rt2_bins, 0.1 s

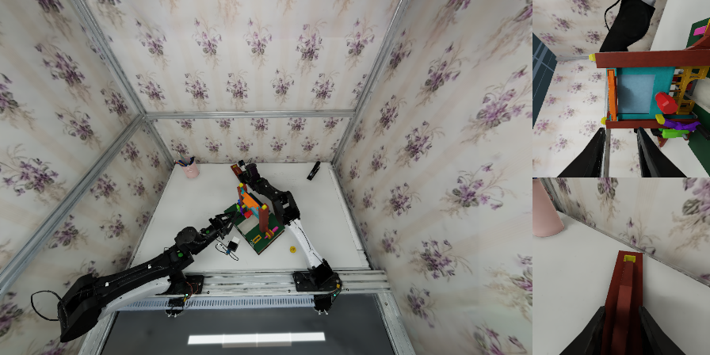R 615 79 42, 70 56 -45, 62 -78 0, 36. L 211 58 234, 66 -75 1, 3 1 -100, 35. Camera -128 -71 883, 65 -1 -76, -2 -100 0

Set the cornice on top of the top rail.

0 128 128 128 128 128 129 145 128 128 128 128 128 128 145
